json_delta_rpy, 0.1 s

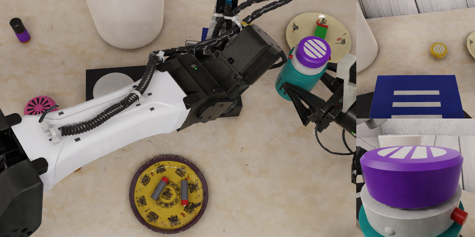R 347 -235 171, 70 72 0, 72 -70 -1, 66. L 391 -86 179, 79 -10 -60, -13 -99 -1, 64. Camera 3 -2 745, 41 -2 -91, -1 -100 2

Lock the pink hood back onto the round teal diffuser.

{"right": {"grip": 0.26}, "left": {"position": {"x": -0.5, "y": -0.2, "z": 0.0}, "grip": 0.25}}
